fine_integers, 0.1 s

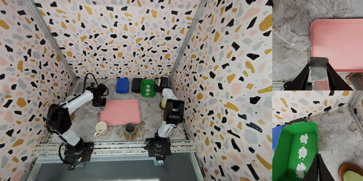R 457 -358 151, 70 5 -72, -19 -95 -25, 4. L 301 160 121, 15 0 -99, -1 -100 0, 40. Camera -180 -62 891, 64 -9 -76, -8 -100 5
45713,-35810,15131,-27355,4120,-10978,417,30098,15984,12054,-31304,92,-2435,4034

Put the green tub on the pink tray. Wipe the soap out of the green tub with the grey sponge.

41403,-30433,15931,-27280,3851,-11066,0,30088,15965,12052,-31316,93,-2426,3378
